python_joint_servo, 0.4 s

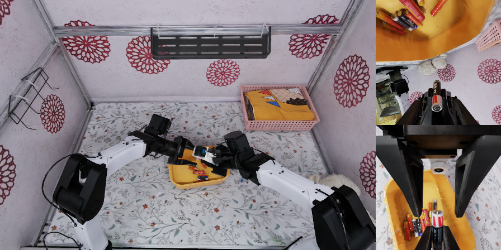R joints 31 88 54 -9 -22 -43, 321 -37 149, 39 67 -63, 92 -23 33, 13. L joints -25 106 73 -22 54 -108, 329 1 156, -4 -87 -49, 91 -24 35, 42. Camera -105 1 882, 63 3 -78, 2 -100 -3
right.servo_j([0.539, 1.532, 0.943, -0.165, -0.388, -0.754])
right.gripper.move(0.013)
left.servo_j([-0.436, 1.856, 1.273, -0.391, 0.942, -1.877])
left.gripper.move(0.042)

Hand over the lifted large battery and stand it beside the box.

right.servo_j([0.539, 1.532, 0.943, -0.161, -0.388, -0.754])
right.gripper.move(0.000)
left.servo_j([-0.447, 1.859, 1.273, -0.377, 0.934, -1.897])
left.gripper.move(0.043)
